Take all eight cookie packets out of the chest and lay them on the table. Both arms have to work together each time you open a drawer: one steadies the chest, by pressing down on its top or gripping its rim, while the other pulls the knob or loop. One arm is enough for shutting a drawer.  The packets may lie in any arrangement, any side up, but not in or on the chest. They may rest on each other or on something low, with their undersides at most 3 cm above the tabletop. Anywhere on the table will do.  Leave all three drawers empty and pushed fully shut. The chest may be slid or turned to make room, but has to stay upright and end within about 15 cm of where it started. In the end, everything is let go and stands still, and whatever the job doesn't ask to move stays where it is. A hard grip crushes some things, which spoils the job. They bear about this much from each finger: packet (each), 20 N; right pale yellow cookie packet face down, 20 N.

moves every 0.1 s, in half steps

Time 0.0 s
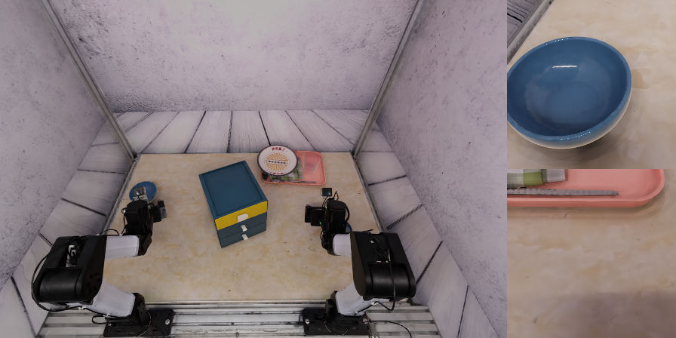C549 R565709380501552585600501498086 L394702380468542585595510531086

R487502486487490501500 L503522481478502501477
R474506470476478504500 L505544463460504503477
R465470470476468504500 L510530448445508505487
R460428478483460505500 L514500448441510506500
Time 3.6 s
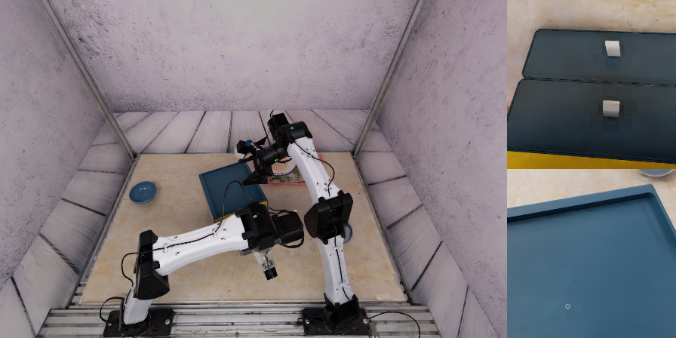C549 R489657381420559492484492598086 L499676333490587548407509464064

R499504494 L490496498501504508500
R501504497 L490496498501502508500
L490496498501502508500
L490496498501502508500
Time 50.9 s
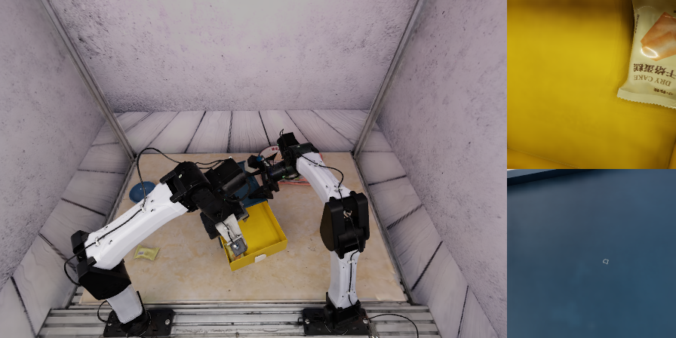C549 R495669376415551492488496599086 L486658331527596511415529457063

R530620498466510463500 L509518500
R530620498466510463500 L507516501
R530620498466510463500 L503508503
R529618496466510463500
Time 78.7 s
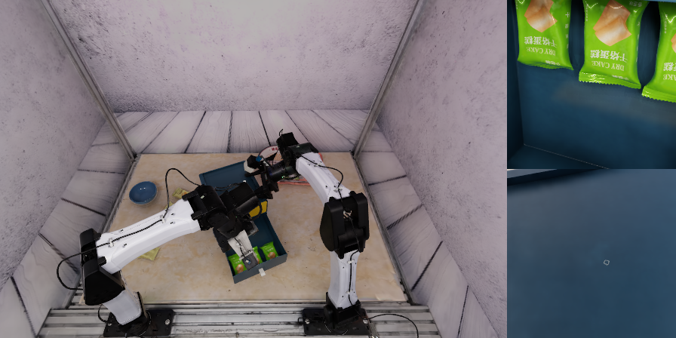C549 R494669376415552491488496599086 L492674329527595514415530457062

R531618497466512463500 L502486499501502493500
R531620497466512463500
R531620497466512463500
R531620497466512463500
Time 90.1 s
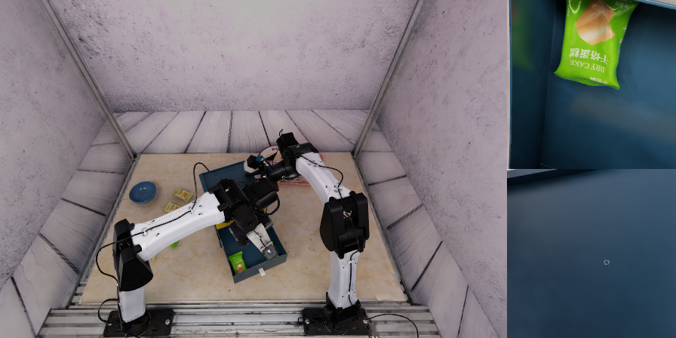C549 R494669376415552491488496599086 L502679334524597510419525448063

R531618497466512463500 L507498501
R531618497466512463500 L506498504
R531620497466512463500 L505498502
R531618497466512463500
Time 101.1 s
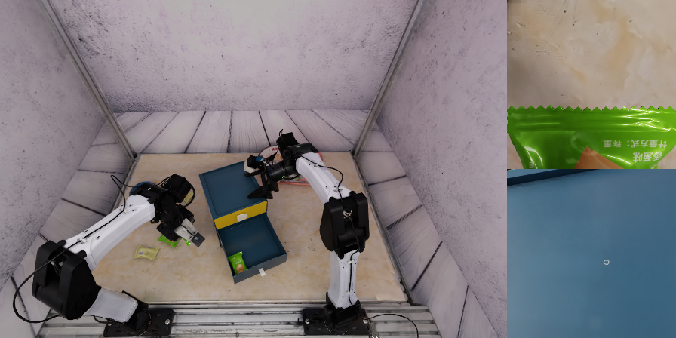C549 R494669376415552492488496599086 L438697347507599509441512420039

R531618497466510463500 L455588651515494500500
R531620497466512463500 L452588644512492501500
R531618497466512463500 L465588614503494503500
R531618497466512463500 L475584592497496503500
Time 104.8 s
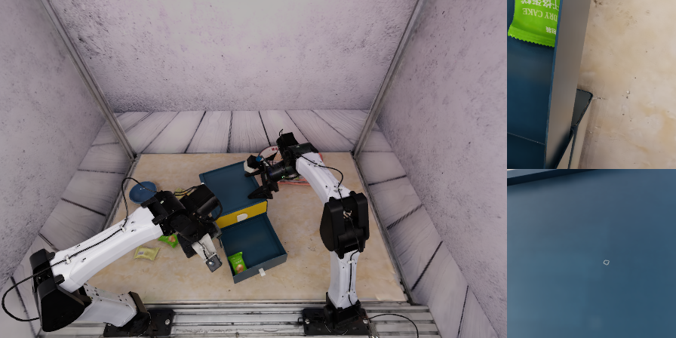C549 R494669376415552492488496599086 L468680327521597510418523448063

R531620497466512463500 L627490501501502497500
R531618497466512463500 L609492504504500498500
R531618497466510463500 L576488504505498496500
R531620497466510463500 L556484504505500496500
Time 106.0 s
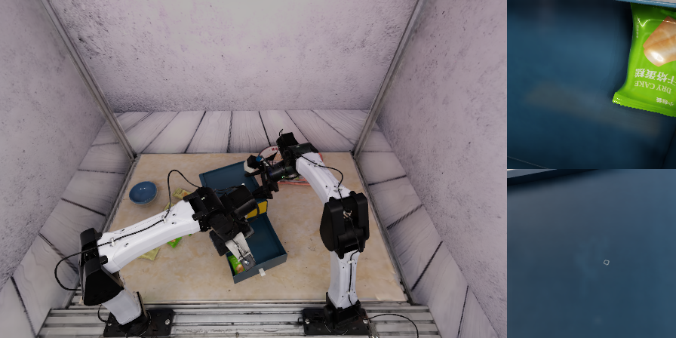C549 R494669376415552492488496599086 L488679328521597510417523450063

R531618497466510463500 L500496500
R531618497466510463500 L500496500
R531618497466512463500
R531618497466512463500 L500496500
R531620497466512463500
R531618497466510463500
R531618497466512463500
R531618497466510463500
R531620497466512463500
R531618497466512463500
R531618497466512463500
R531618497466510463500
R531618497466510463500
R531618497466512463500 L501514487499508503460
R531618497466512463500 L501534473498516510460
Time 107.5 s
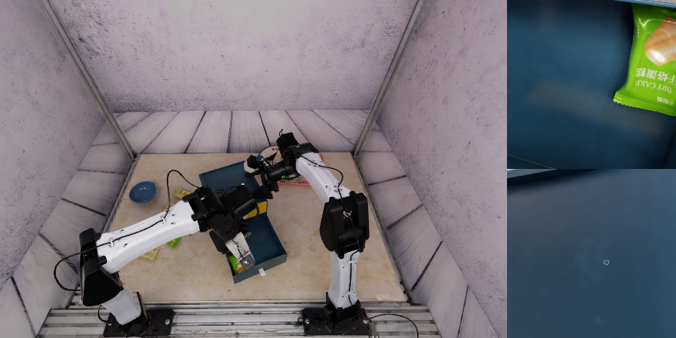C549 R494669376415552492488496599086 L488678328522597510417524450045

R531620497466512463500 L500562454493522518470
R531620497466512463500 L493586444488526527490
R531620497466512463500 L486600458486520532495
R531618497466512463500 L482608475483512536500
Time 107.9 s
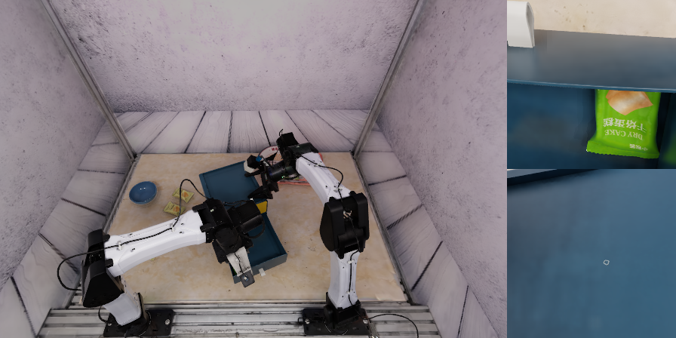C549 R494669376415552492488496599086 L488687320514599504410515460015

R531620497466510463500 L479604487484506533500
R531620497466510463500 L481594491485504531500
R531618497466512463500 L482572493489502525500
R531618497466512463500 L484560494489502520500
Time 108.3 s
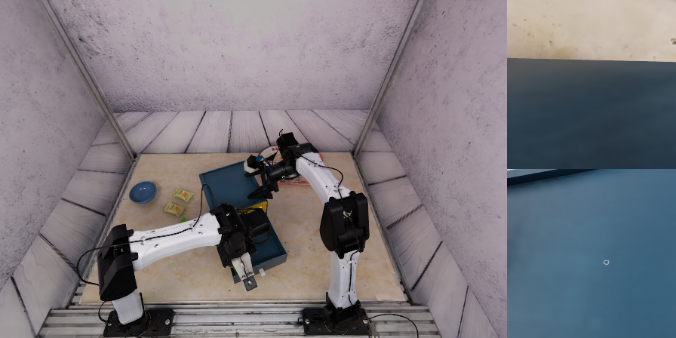C549 R494669376415552492488496599086 L488696320505600500408504460015

R531620497466512463500 L485552496491502519500
R531618497466512463500 L487550495491502519500
R531620497466510463500 L497544497492502517500
R531618497466510463500 L506536504494502511500
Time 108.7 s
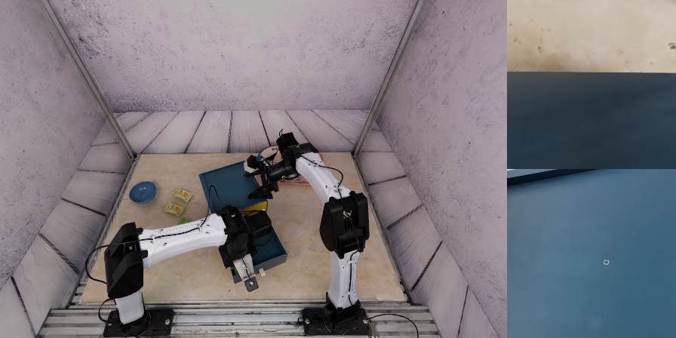C549 R494669376415552492488496599086 L488700320501600498408500460015

R531618497466512463500 L517526510497502508500
R531618497466512463500 L525522511498502505500
R531620497466512463500 L527520512497502503500
R531620497466510463500 L525518511497502503500
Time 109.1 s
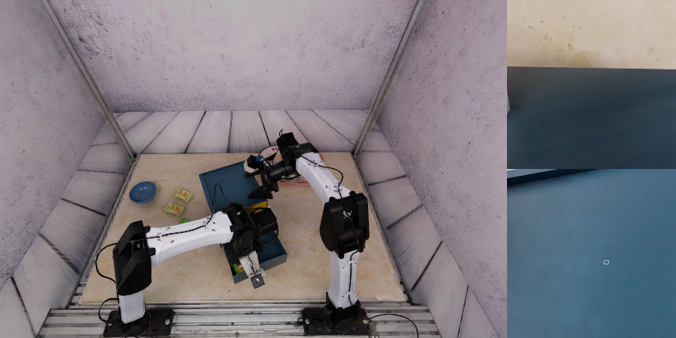C549 R494669376415552492488496599086 L493699322503600499408503460015

R531618497466512463500 L516498512501500497500
R531618497466512463500 L510480513503500492500
R531620497466510463500 L491466530505492487500
R531620497466512463500 L479446546509486481500
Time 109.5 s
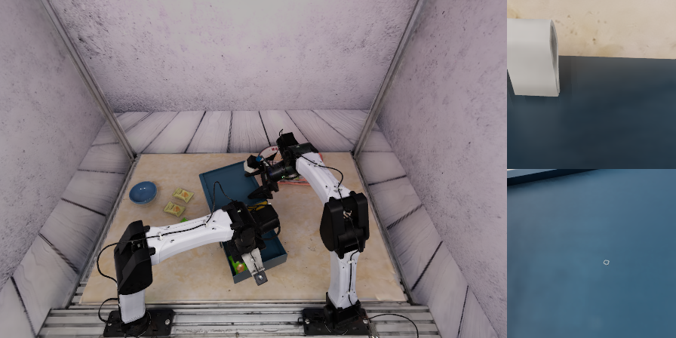C549 R494669376415552492488496599086 L495696325509600502409509459015

R531618497466512463500 L472444550509484481500
R531620497466512463500 L469458538507486486500
R531618497466510463500 L478492514501494497500
R531620497466512463500 L483516501496498506500
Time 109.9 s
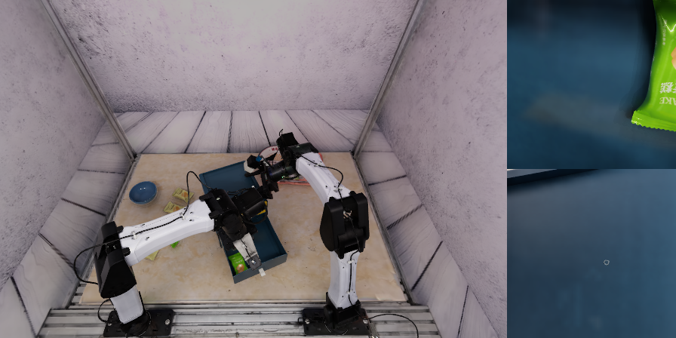C549 R494669376415552492488496599086 L492687331518598508414520454015

R531618497466512463500 L488524497494500507500
R531618497466512463500 L488524497494500507500
R531618497466510463500 L488524497494500507500
R531620497466512463500 L488522497494500507500
R531618497466512463500 L490518498496500506500
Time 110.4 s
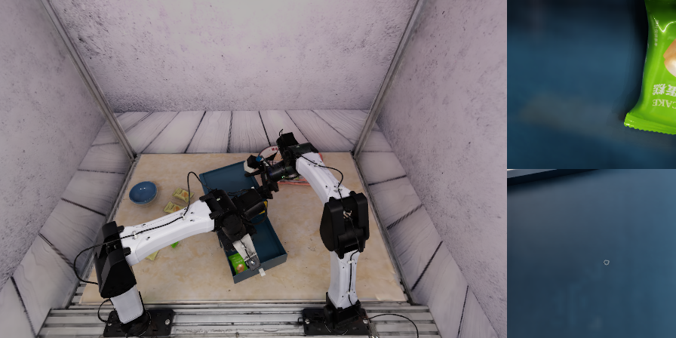C549 R494669376415552492488496599086 L491688331517598508414519453015

R531620497466510463500 L495514498
R531620497466510463500 L497512499
R531618497466512463500 L497510499
R531618497466512463500 L500508500
R531620497466512463500 L499508498
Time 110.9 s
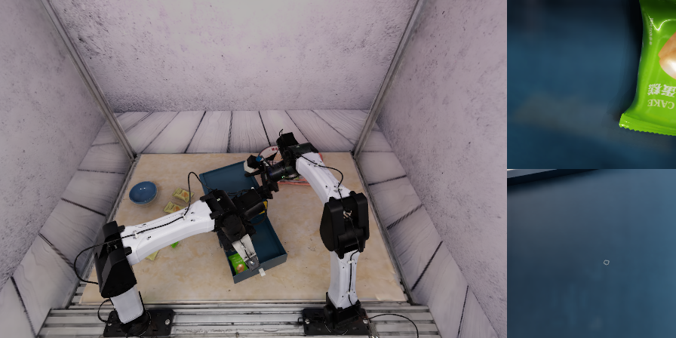C549 R494669376415552492488496599086 L491689331516598507413518453015

R531618497466510463500 L500506500
R531618497466512463500
R531618497466512463500
R531620497466512463500
R531618497466510463500
R531620497466510463500 L494498476497506503500
R531618497466512463500 L485498456496510506500
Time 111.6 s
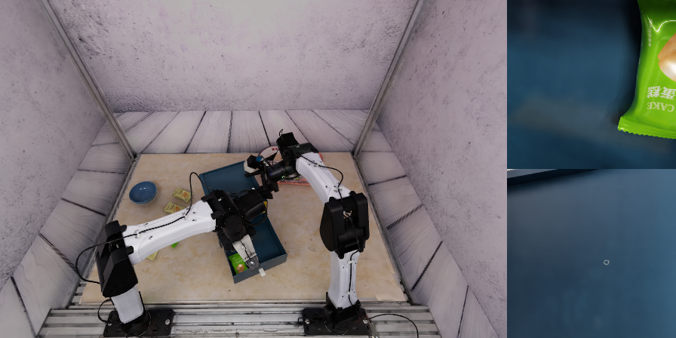C549 R494669376415552492488496599086 L491690331515599506413516453015

R531618497466512463500 L479508433494516511500
R531618497466510463500 L474512417493520514500
R531620497466512463500 L478520435491516515500
R531618497466512463500 L481528462491508515500
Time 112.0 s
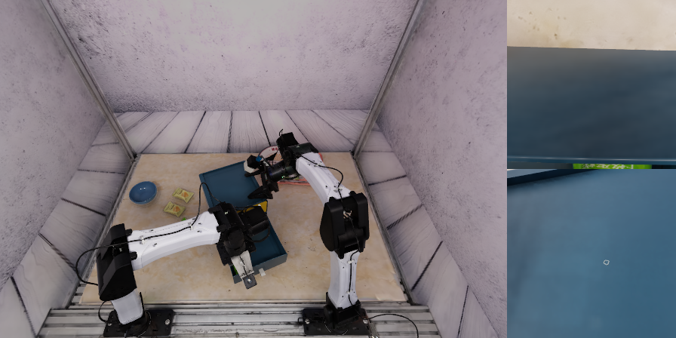C549 R494669376415552492488496599086 L488695320506600500408505461015

R531618497466512463500 L486530484493502514500
R531618497466512463500 L487538490493500514500
R531618497466512463500 L490536491493500514500
R531620497466510463500 L492528492494500511500
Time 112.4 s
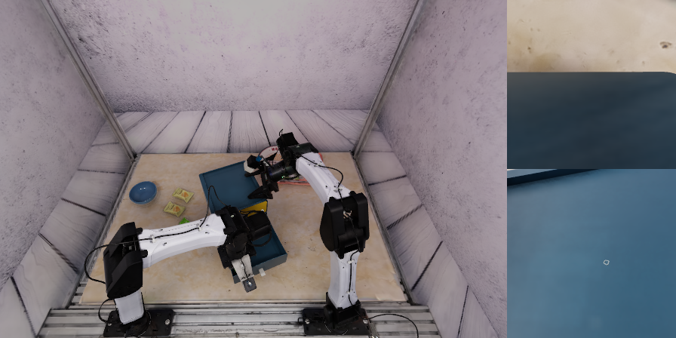C549 R494669376415552492488496599086 L487701319500600497408498461015

R531618497466510463500 L498516496497500508500
R531618497466512463500 L500516496497500508500
R531618497466512463500 L512514501498502505500
R531620497466512463500 L520514506499502503500
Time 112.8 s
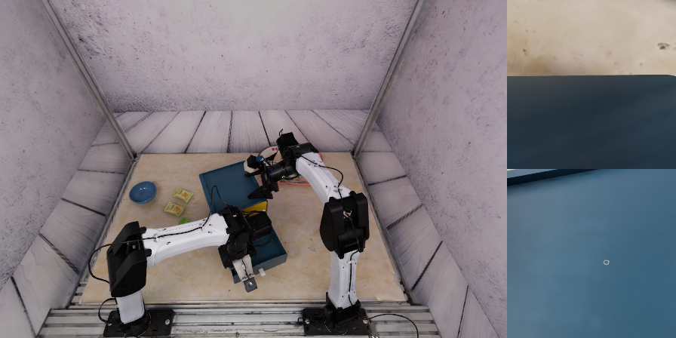C549 R494669376415552492488496599086 L487701319497600496408496461015

R531618497466510463500 L533512510
R531620497466512463500 L541512513503502497500
R531618497466512463500 L546506515504502494500
R531618497466512463500 L544502516505502491500
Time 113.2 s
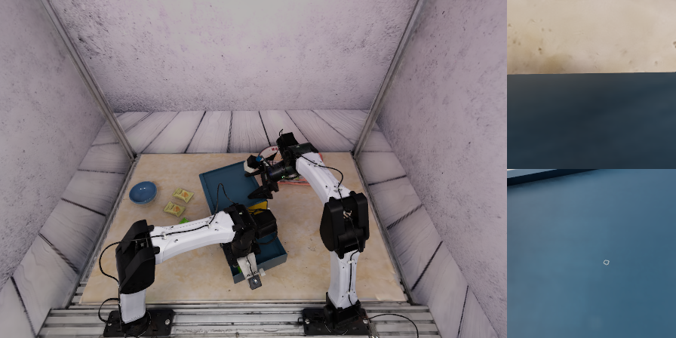C549 R494669376415552492488496599086 L490701321497600496408496461015

R531620497466512463500 L538480521509500485500
R531618497466512463500 L529462522513498479500
R531620497466512463500 L512442538515490474500
R531618497466512463500 L500422555517484469500
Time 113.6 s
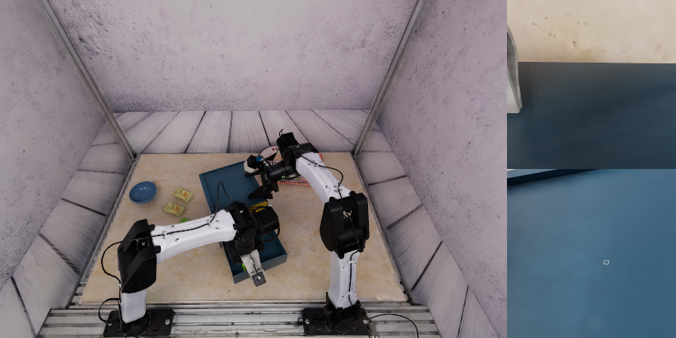C549 R494669376415552492488496599086 L493700325504600499409503459015

R531618497466510463500 L487418554516484471500
R531620497466510463500 L482428539514486476500
R531618497466512463500 L490454513509494485500
R531618497466512463500 L496474502505498491500
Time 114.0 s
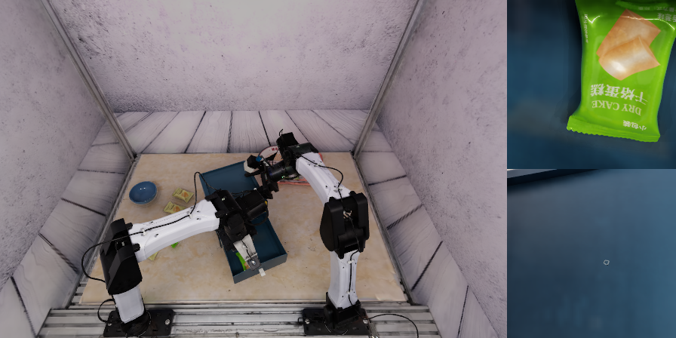C549 R494669376415552492488496599086 L491692332513599505413514453015

R531618497466512463500 L501482497504500494500
R531618497466512463500 L502480495504500494500
R531620497466512463500 L502480495504502494500
R531620497466510463500 L502480495504502494500
R531620497466512463500 L501480497504500494500
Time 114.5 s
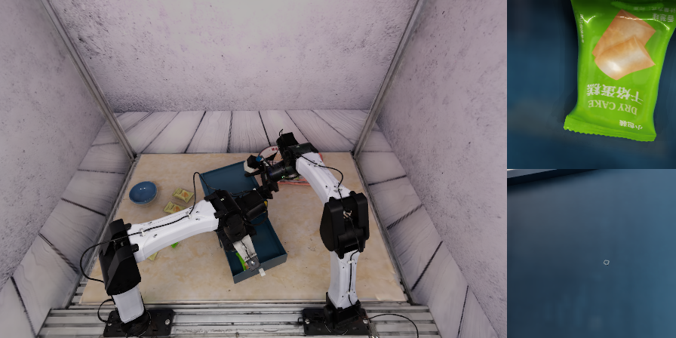C549 R494669376415552492488496599086 L490691331514599505413514453015

R531618497466512463500 L501484497
R531618497466510463500 L502490499
R531620497466512463500
R531618497466512463500
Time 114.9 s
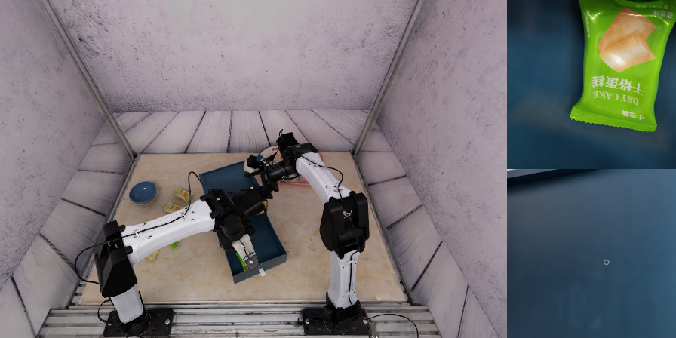C549 R494669376415552492488496599086 L490689331516599507413517453015

R531618497466512463500
R531618497466512463500
R531620497466510463500
R531618497466510463500
R531618497466512463500
R531618497466512463500 L506512484497504503540
R531620497466512463500 L510520469496510506540
R531620497466512463500 L517538453494516511530
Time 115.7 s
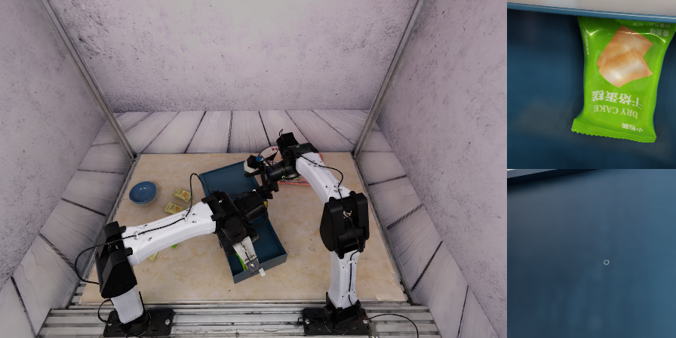C549 R494669376415552492488496599086 L492689328516599506412517456056

R531618497466510463500 L515554445492516517510
R531618497466512463500 L507568462489512520505
R531618497466512463500 L500574480488506523500
R531620497466512463500 L494564496491500519500
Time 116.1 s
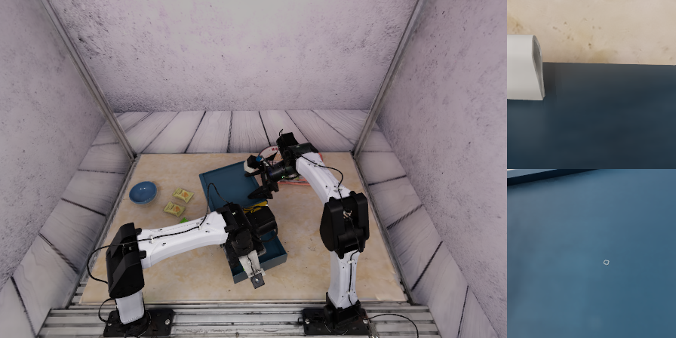C549 R494669376415552492488496599086 L495697322508600501408508462063

R531620497466512463500 L492552501492500517500
R531620497466510463500 L492542501495500513500
R531620497466510463500 L492540501494500511500
R531620497466512463500 L492532501496500511500
